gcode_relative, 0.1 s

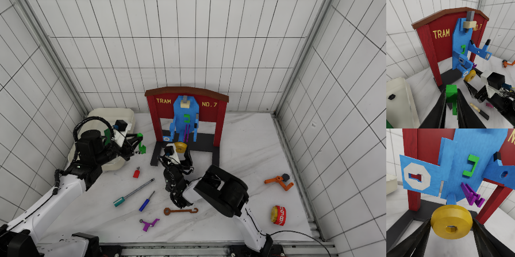R 393 -5 128, 99 -11 0, -11 -96 27, 71. L 362 150 254, 73 -63 -27, -66 -75 -1, 17. Camera -120 -62 880, 64 0 -76, 0 -100 0

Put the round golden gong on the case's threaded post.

T1 G91 G1 X0.6 Y-0.1 Z0.2 A0.0 B0.0 C0.0 S30.3
T2 G91 G1 X0.0 Y0.0 Z0.0 A0.0 B0.0 C0.0 S0.0
